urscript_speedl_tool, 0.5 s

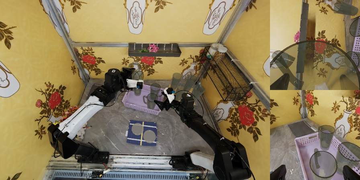R 160 640 454, -73 22 65, 67 2 75, 89. L -15 494 516, 59 24 77, 2 95 -31, 79. Camera 883, -1 78 63, 100 1 0

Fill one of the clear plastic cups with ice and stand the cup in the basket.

speedl(in_tool([-0.126, 0.236, -0.077, -1.07, 0.02, 0.19]), a=5) # right
rq_move(1) # right
speedl(in_tool([0.000, 0.003, 0.002, -0.01, 0.00, 0.00]), a=5) # left
rq_move(66) # left
